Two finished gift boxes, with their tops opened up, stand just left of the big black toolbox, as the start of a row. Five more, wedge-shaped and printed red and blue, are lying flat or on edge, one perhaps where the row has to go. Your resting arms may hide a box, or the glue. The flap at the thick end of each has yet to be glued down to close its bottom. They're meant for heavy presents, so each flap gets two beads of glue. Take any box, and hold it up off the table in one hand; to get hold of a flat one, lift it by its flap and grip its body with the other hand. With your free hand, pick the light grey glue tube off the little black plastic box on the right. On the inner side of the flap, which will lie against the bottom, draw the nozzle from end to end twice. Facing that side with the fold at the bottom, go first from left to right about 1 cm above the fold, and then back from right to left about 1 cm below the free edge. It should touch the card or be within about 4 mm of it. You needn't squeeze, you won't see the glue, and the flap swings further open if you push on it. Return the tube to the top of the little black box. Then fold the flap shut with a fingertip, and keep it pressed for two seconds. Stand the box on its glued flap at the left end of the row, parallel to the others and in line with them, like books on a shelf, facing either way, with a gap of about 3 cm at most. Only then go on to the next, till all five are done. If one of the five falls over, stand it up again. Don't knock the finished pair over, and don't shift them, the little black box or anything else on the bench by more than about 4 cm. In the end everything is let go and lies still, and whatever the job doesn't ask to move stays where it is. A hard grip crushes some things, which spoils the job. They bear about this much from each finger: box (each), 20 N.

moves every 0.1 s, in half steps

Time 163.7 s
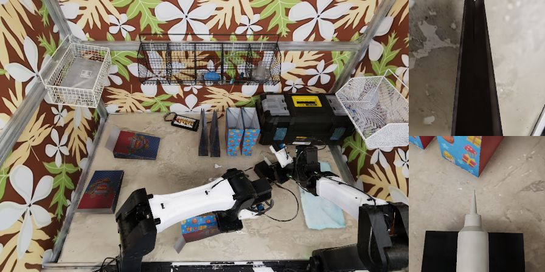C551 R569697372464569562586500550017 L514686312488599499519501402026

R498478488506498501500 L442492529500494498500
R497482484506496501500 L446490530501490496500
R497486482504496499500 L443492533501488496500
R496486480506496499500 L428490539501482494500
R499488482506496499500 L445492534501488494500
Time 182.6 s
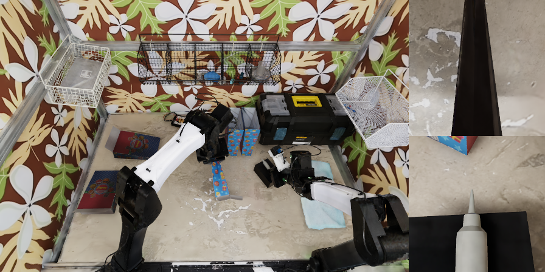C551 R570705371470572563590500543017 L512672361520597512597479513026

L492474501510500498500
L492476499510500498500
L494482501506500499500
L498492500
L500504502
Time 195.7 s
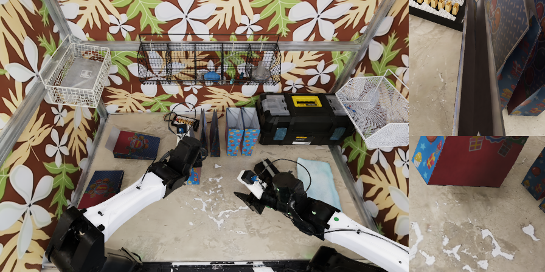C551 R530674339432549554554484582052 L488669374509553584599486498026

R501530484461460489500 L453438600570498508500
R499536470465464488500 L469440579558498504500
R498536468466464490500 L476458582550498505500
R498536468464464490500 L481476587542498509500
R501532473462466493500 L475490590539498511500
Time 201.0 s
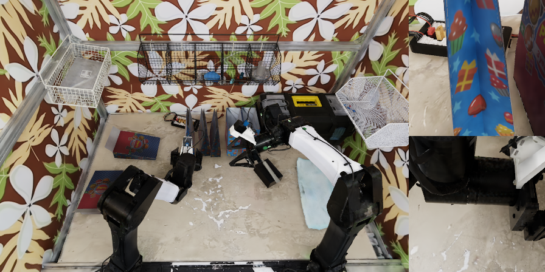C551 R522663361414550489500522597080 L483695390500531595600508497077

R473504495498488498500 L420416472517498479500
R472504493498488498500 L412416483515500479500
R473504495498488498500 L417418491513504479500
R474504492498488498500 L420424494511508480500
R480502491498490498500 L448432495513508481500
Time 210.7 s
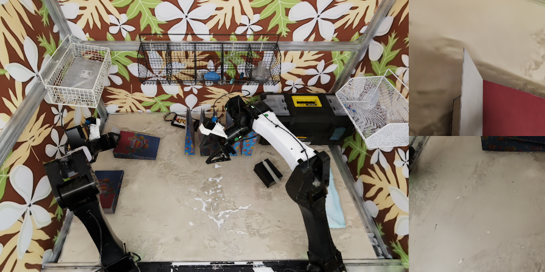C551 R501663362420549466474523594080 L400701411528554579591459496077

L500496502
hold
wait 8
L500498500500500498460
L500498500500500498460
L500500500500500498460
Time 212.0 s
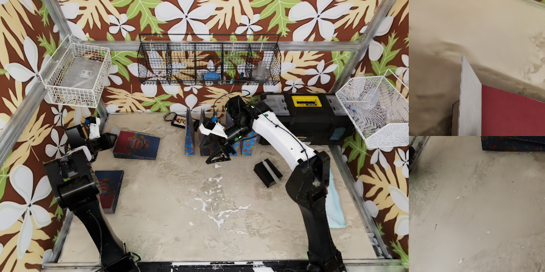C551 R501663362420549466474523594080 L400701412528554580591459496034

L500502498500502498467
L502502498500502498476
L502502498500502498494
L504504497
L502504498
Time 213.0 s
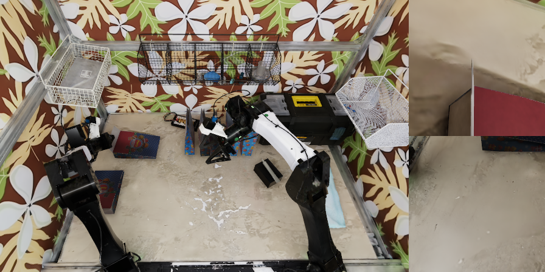C551 R501663362420549466474523594080 L400700412529553580591458495002

L502504498
L502504498
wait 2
R500500500500500500515 L500502498498500500496
R500500500500500500515
R500502500500500500508
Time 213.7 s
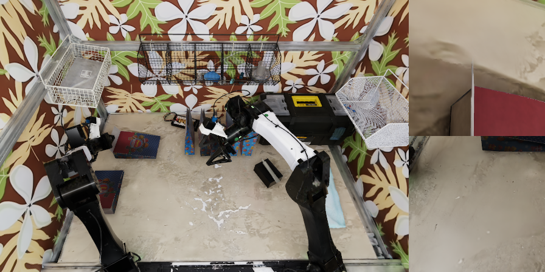C551 R501663362420549466474523594094 L400701412529554579591459494001

L500502500498498500508
hold
hold
L498488500
L500476500
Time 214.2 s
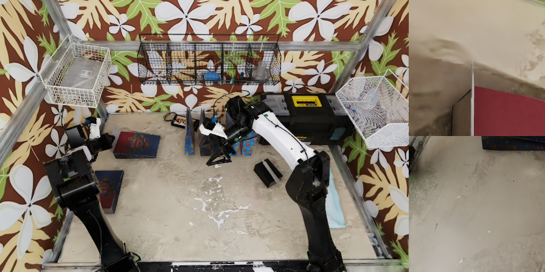C551 R501663362420549466475524594095 L400701411529554579591458495002

L516458489502504502500
L532442476507512503500
L553436456511522504500
L571430443516530507500
L572434446518532507500
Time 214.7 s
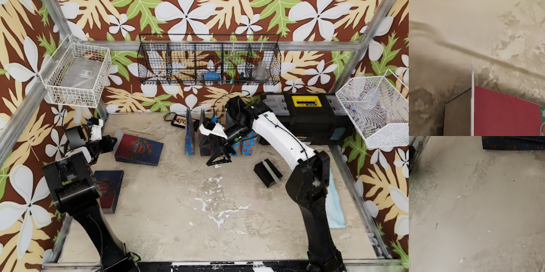C551 R501663362420549466475524594095 L407697405536554576590458488002

L572434446520534509500
L573438444520536509500
L571442445520534509500
L573440442520534509500
L575438440520536509500
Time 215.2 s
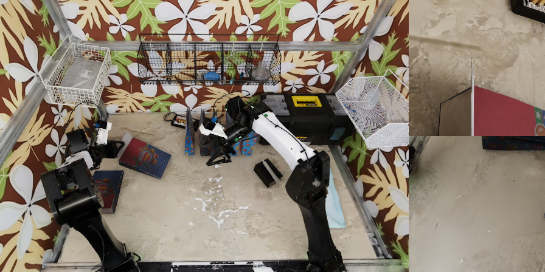C551 R501663362420549466475524594095 L418691395548551571587462469002

L571444441518534509500
L572444438518534509500
L574446436516534507500
L572450436516532507500
L574450436516534507500
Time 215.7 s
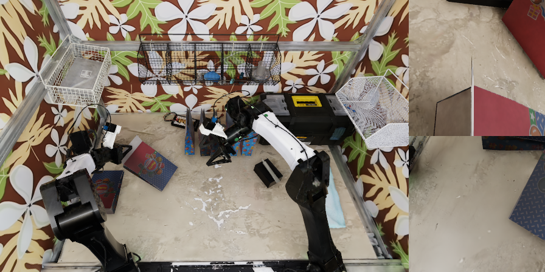C551 R501663362420549466475524594095 L430685385558550565581469451002

L575450432514534508500
L572454434511532506500
L573454430511534506500
L574454428511534506500
L571458430511532506500
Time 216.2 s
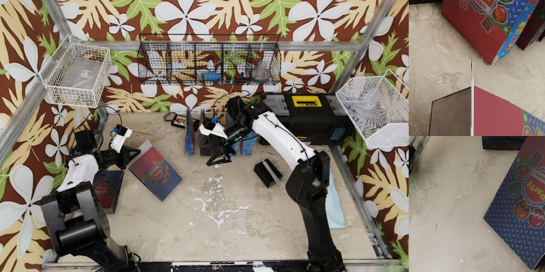C551 R501663362420549466475524594095 L442678375567550555572477435002

L572456428511532506500
L574456428509534506500
L569460431509532506500
L571456430509532506500
L569448433512532508500
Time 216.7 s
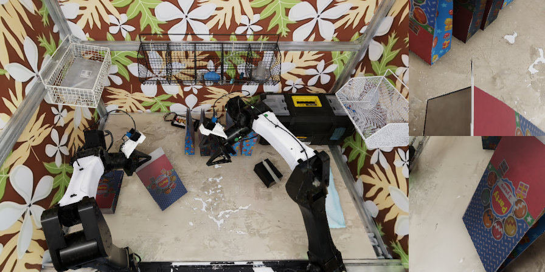C551 R501663362420549466475524594095 L454673364574553543559482421002

L564446438512530508500
L564442440512532510500
L561444442512530510500
L557450445512528512500
L537462457510518508500
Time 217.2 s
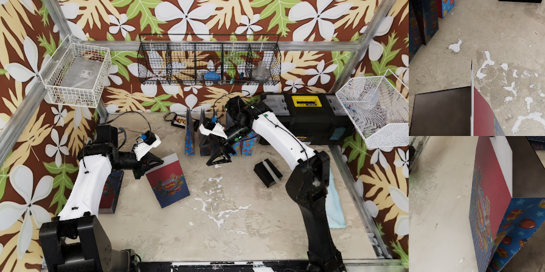C551 R501663362420549466475524594095 L467665355578555529541489410002

L528466464510516508500
L525468469510514508500
L525466471510514508500
L525468471510512508500
L518470474509508506500
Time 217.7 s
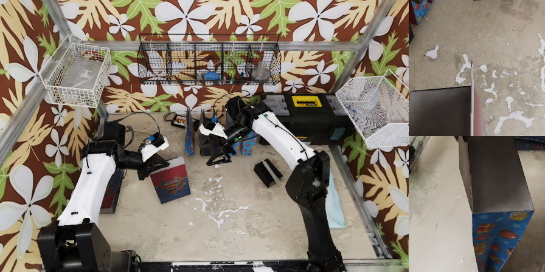C551 R501663362420549466475524594095 L472662351579557523533492406002

L514470477509508506500
L513472481509506504500
L513472481509506504500
L513474481509506504500
L509474482509506504500
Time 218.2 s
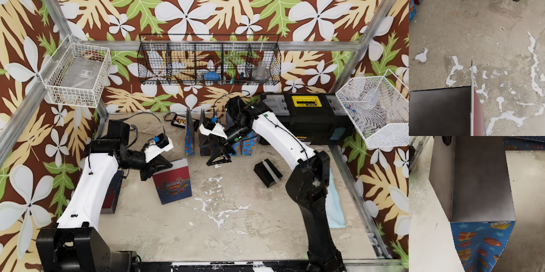C551 R501663362420549466475524594095 L475661349578559519529493404002

L506474487511504502500
L502478487509502503500
L500480490508500501500
L500480490508500501500
L500480490508500501500
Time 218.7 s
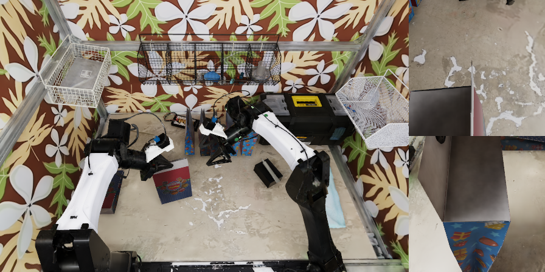C551 R501663362420549466475524594095 L475659348578559519528495404002

L501482492508500501500
L501488496
hold
hold
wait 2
R475508486504498501495
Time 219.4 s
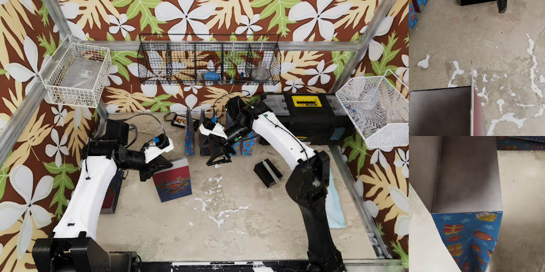C551 R501663362420549466475524594094 L476657347578559521528498404002

R452518472506496501495
R438520462508496501495
R431516468511498502495
R438512483511502504495
R449512497509504504495
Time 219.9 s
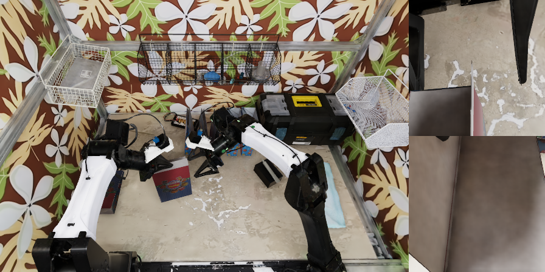C551 R490670353422550462471524593084 L476657347578559521528498404002

R465506506509506504495
R470504505507504505495
R472506503507504503495
R471502499507504503495
R473504497507502503495
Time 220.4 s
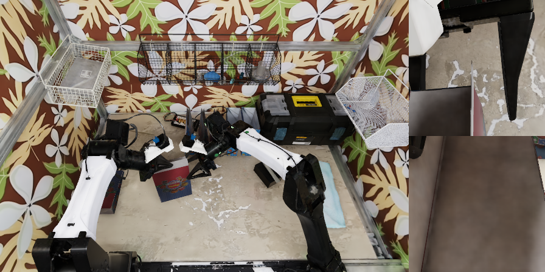C551 R484673352421550464472523593075 L476657347578559521528498404002

R477502498504502501495
R480498502507502503495
R480500504504502501495
R480504502504502501495
R484506501504502501495
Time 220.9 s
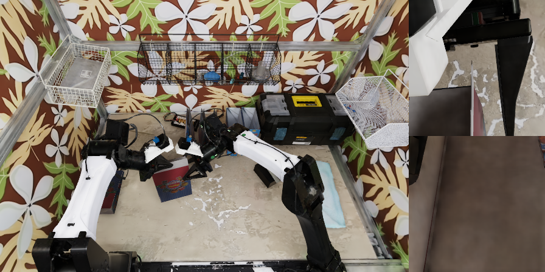C551 R481674351421550465472521593066 L476657347578559521528498404002

R486506502504502501495
R493506505502502500495
R495500507504502499495
R495500505504502501495
R495500505504502501495
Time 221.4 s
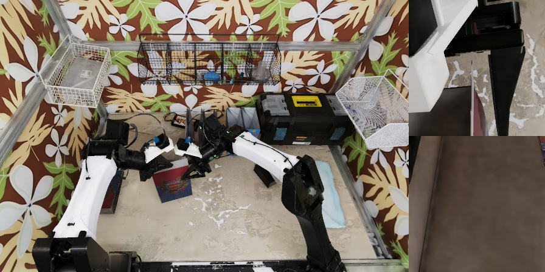C551 R480675351421550465472521594057 L476657347578559521528498404002

R495500505502500502495
R496498503502500500495
R498498500500500500495
R498498500500500500495
R498496500500500502495
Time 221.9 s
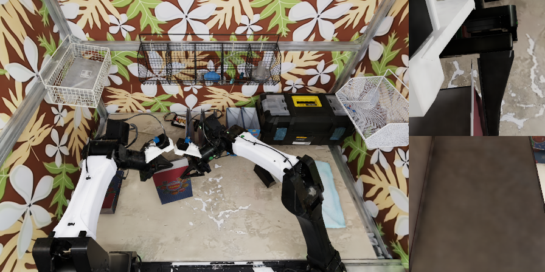C551 R480675351421551467473520594048 L476657347578559521527498404002

R498496498500498502495
R498496498500498502495
R499496496498498502495
R499496496
R499496496
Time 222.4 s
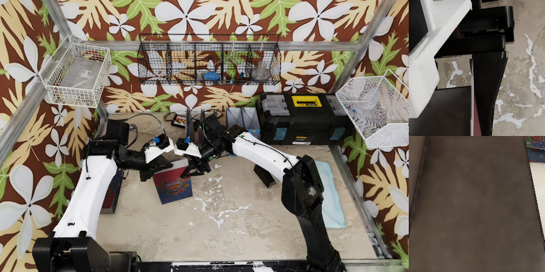C551 R480675352421551467474520594044 L476657347578559521527498404001

R499496496
R499496496
R499496496
R499496496
R499496496498498502508
R499496496
R499496496
R499496496
R499496496
R499496496
R499496496
R500496498
R499496496
R500498498
R500498498
hold
L500502500500500500540
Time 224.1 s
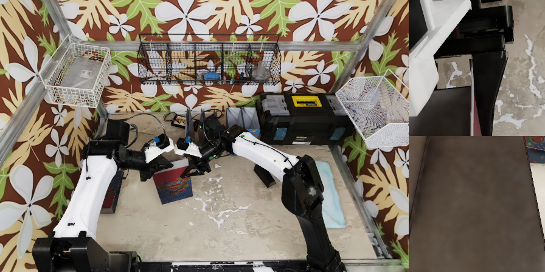C551 R480674351420550466473521594044 L476657347578559521527498404010

L500502500500500500540
R499506504 L499504496498500500540
R502514512505506493500 L501504492494500501539
R502516514504506491500 L500504490494500501530
R502516514504506491500 L500504490494500499511
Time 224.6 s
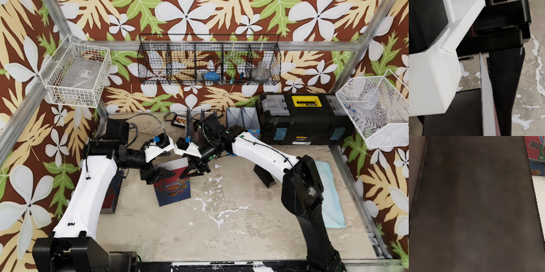C551 R480672350420547463469521593044 L476657348578559522527500404078

R502514514504506491500 L499504492
R502516512503506493500 L501504492
R503516508501504494500 L501502494
R503514504 L478484490
R502512502 L454466484
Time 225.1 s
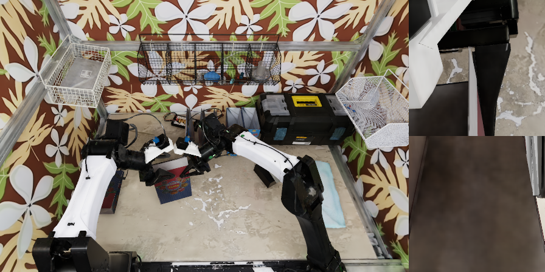C551 R480673351420550466472519594044 L474657347577560521528497404078

R502510502 L451460486
R507502503494506499500 L452458484499498496500
R513496506488512500500 L458462481495496493500
R527482513480522502500 L466474492489482486500
R538456520475532507500 L480484502484470480500
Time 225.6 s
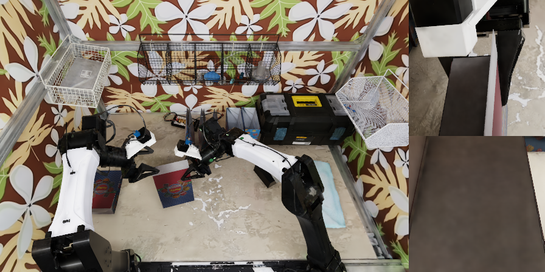C551 R482679351421551466479529593044 L463651347575560526536495407078

R546424528476540514500 L497496505483464475500
R544402533480544522500 L501496508483458471500
R540400531481542528500 L504494513488456468500
R538408530479542530500 L507492519489454463500
R540418531479540532500 L513496518491456461500
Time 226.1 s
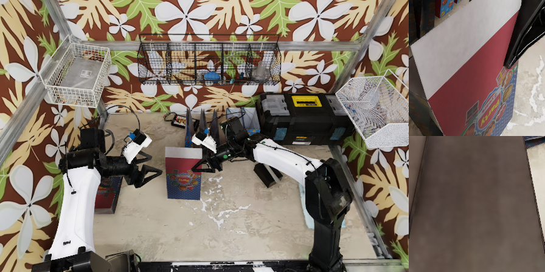C551 R492672356411542483505545589044 L464654346576553538557476421078

R542420531482540534500 L518494519493456459500
R542416531484540537500 L524490518496460456500
R544412529489540539500 L529488517498462454500
R544412531491540540500 L533484514499466451500
R548414532493542540500 L535482514501466451500
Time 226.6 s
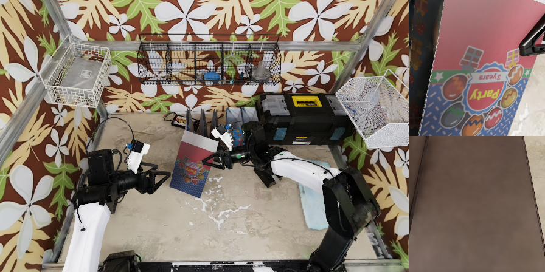C551 R502667361404528502520562576044 L470660344576539552565453440078

R551416534495544541500 L535480512503466451500
R554418531495546541500 L535478512503464451500
R556416529498546543500 L536474510505464448500
R560416526498544543500 L536470510507464446500
R563416523498544545500 L536468506506464444500
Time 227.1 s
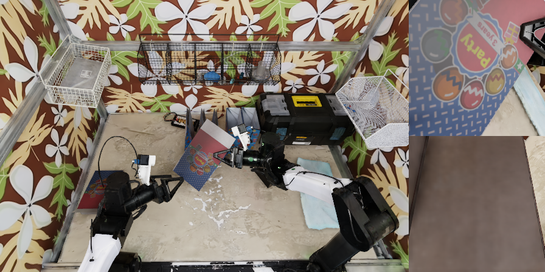C551 R512664364404514526527576560044 L481665340576523560557432454078

R566416519498544545500 L533462504508462442500
R571418510498544545500 L535456500507462440500
R572418505498544547500 L532452498507462438500
R577420498499542549500 L528446499507460436500
R580422492499542549500 L526442497506460432500
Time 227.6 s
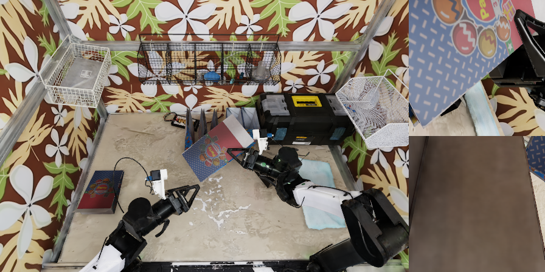C551 R524660365412500548523587543044 L495667333575506566540416463078

R582424481497540549500 L522438496504460430500
R579424476496536547500 L514436498504462432500
R565428478501528540500 L497426505507464438500
R555438478502522534500 L485420507508468442500
R547448479503516528500 L476420504509472446500
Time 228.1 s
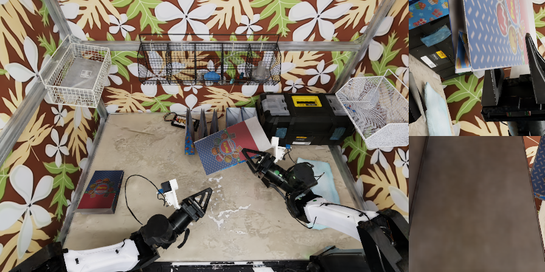C551 R535655360423489563512594531044 L504666330566493574524408470078

R542456476503514526500 L482432499506480454500
R537456477506512521500 L485446497505486462500
R531458480507510519500 L486454499505488469500
R529460481507510517500 L489458498503488471500
R527464483507508515500 L491460497503490473500
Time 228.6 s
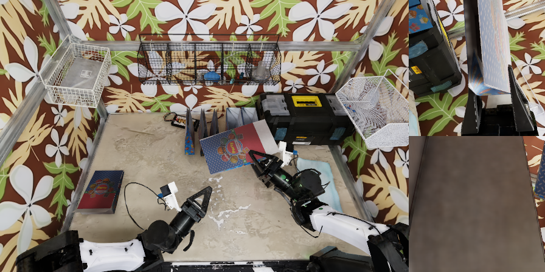C551 R539653357427485566505596527044 L505662329561485577514405471078

R527466481507508515500 L493460497503492473500
R525470483506508513500 L494458499503492473500
R522474486506508511500 L492458499504494477500
R519474491508508509500 L488460502504494479500
R515478493507506507500 L487462504505494481500
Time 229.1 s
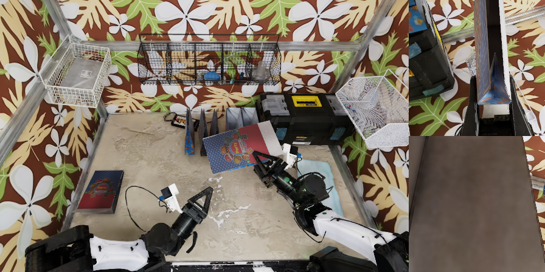C551 R541651355428482568501596526044 L506661328559482579509405472078

R513480496507506505500 L488466502503494483500
R513480494507504505500 L490468502503496485500
R513480494509506504500 L492474501502496487500
R511482494509504504500 L494482501503498491500
R508486499507504503500 L496488501
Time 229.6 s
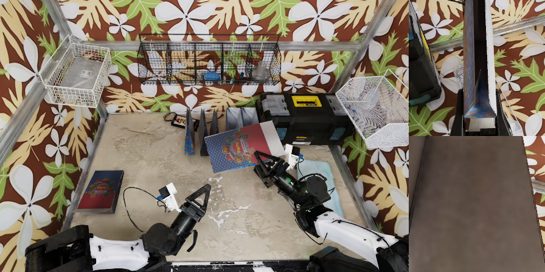C551 R542650354430481569500596527044 L505657329556478580504405470078

R504488499507502503500 L498494498
R504490499
R502492498
hold
hold
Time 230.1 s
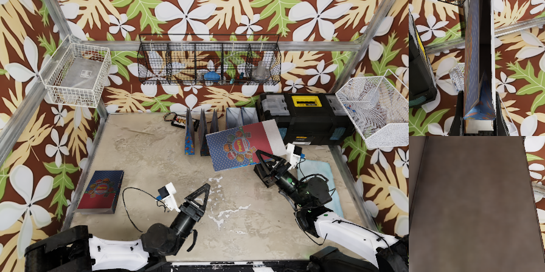C551 R543648354431477569499595530044 L504656329556477580503405470078

hold
R498504500
R498504500
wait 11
L518488521500500502495
L534476543502498502495
L547468557502498502495
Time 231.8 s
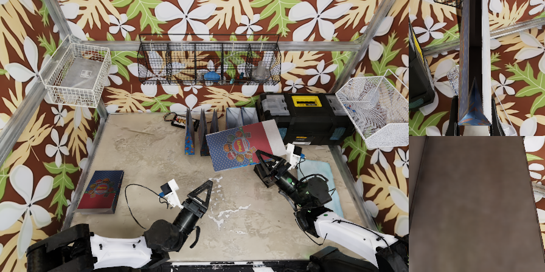C551 R543649354431478569499595530044 L507654332555476580503405469074

L550476564500500502495
L545486557498502502495
L540492552498504502495
L528500534498504502495
L523500528498504500495
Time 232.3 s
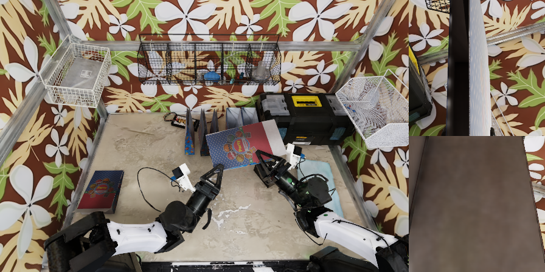C551 R543649354431478569499595530044 L514650342555476580505405469065

L521500527498504500495
L522498531498502500495
L517498529498502500495
L516502523498502500495
L514502524498502498495
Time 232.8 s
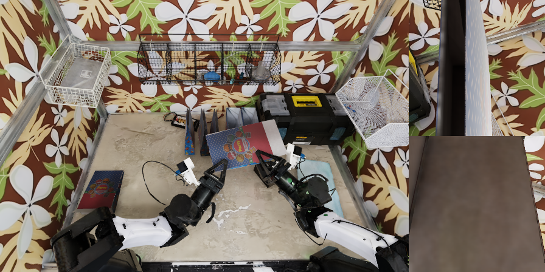C551 R543649354431478569499595530044 L518649346555476580505405468056

L514502522498500498495
L512502524498500498495
L510500521498500498495
L505502517498500500495
L504504513498500500495
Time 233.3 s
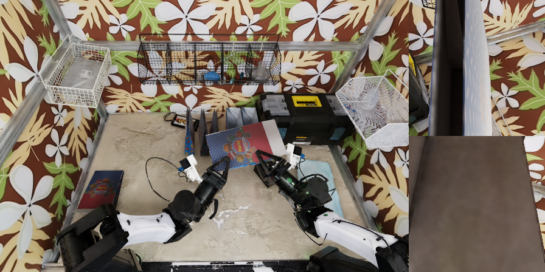C551 R543649354431478569499595530044 L520648348556476580504405469047

L502506512498500500495
L502506510498500498495
L502504510498500498495
L502504510498500498495
L499504508498500498495
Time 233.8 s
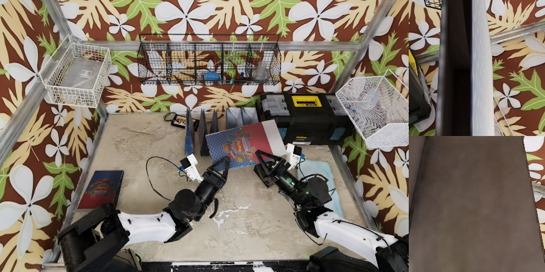C551 R543649354431478569499595530044 L520648349556477580504405469038

L501502506500500500495
L500502502500500500495
L500500500500500500495
L500498500500500500495
L500496500500500500495
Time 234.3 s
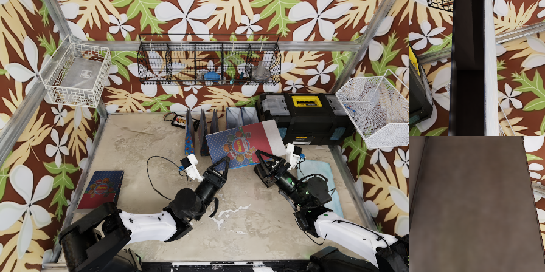C551 R543649354431478569499595530044 L520649349556477580504405470029

L500498500500500500495
hold
hold
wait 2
L498498498500500500495
L498498498502500500495
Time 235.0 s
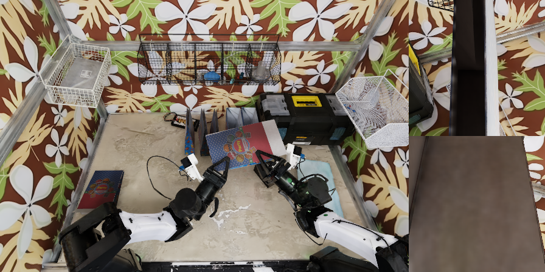C551 R543649354431478569499595530044 L520649349556478580505405470023

L498498498502500498494
L498496498502500498494
L498496498502500498495
L498496498502500498495
L498496498502500498507
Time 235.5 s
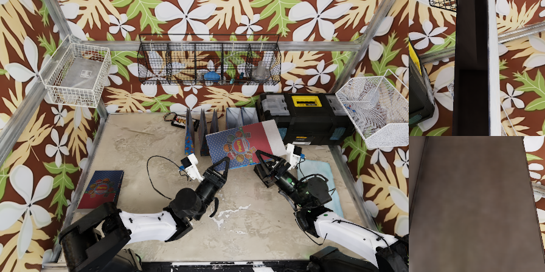C551 R543649354431478569499595530044 L520649349556478580505405470021

L498496498
L498496498
L498496498
L498496498
L498496498
L498496498
L498496498
L498496498
L500496498
L500496500
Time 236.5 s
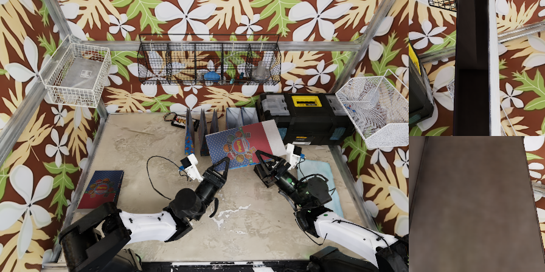C551 R542649354430478568499595530044 L520649349556478580505405470021

hold
hold
R500500502498500500525
R500500502498500500525
R500500502498500500513
L502512502497500505500
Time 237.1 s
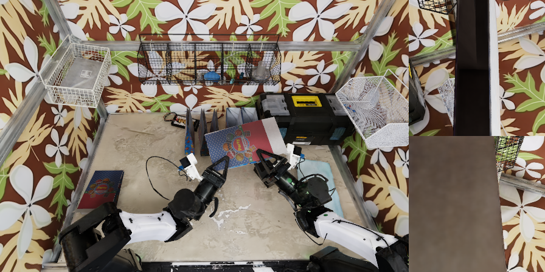C551 R542649354430478568500595530068 L519647349555475579502405468021

L503512504497500505500
L502512502497500505500
R521506480 L502512502497500505500
R542512460 L502510502
R539512458 L502510502
R540518450500496498500 L501510504494500503500
R541526448499494494500 L499508504491502504500
